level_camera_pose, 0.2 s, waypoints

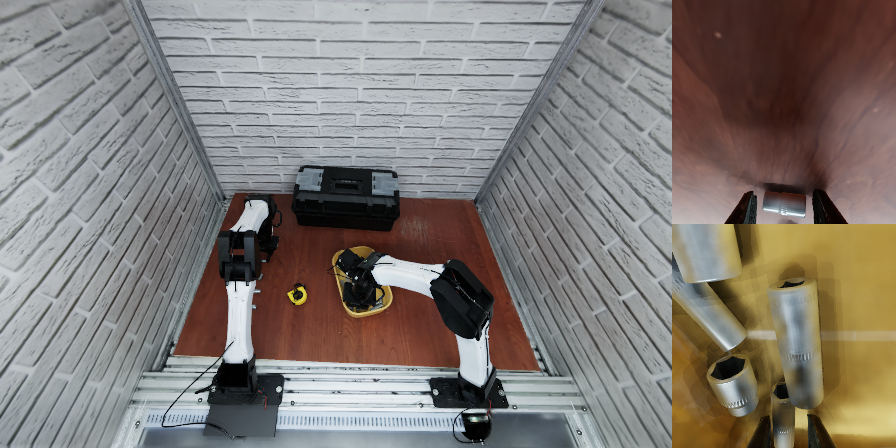R 67 871 353, -17 98 -8, 98 16 -10, 21. L -265 874 540, -15 95 -28, 99 15 -4, 35. Camera 891, 1 78 63, 100 -1 0
R517718338483598492598516490021 L434718385485595472599515496035

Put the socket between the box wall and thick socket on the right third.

R517718338483598492598516490020 L433718385484595472599515496036
